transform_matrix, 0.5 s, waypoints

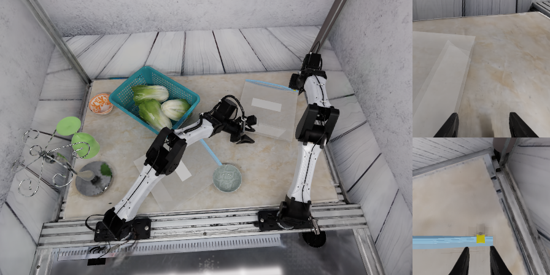R 609 -490 66, 53 -19 -82, -33 -94 1, 24. L 355 -229 40, -19 -87 -45, -98 21 2, 51. Camera -96 2 912, 46 -3 -89, -6 -100 0
right matrix: 0.779 -0.330 0.534 0.609 -0.266 -0.944 -0.195 -0.490 0.568 0.010 -0.823 0.066; gripper: 0.024
left matrix: -0.074 -0.978 -0.193 0.355 -0.447 0.205 -0.871 -0.229 0.891 0.022 -0.453 0.040; gripper: 0.051

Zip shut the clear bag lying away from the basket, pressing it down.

right matrix: 0.778 -0.330 0.534 0.618 -0.266 -0.944 -0.196 -0.494 0.569 0.010 -0.822 0.034
left matrix: -0.072 -0.978 -0.194 0.355 -0.448 0.205 -0.870 -0.229 0.891 0.024 -0.453 0.040; gripper: 0.050
